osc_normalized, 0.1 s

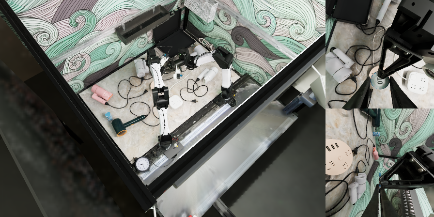R 406 -18 172, 30 93 -20, -2 21 98, 2. L 407 2 181, 12 -50 -86, -97 -22 0, 39. Camera -303 601 1401, 34 -30 -89, -64 -77 1

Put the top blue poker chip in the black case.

[0.000, 0.000, 0.000, 0.000, 0.000, 0.000, 1.00, 0.012, 0.009, 0.001, 0.004, -0.008, 0.013, 0.23]
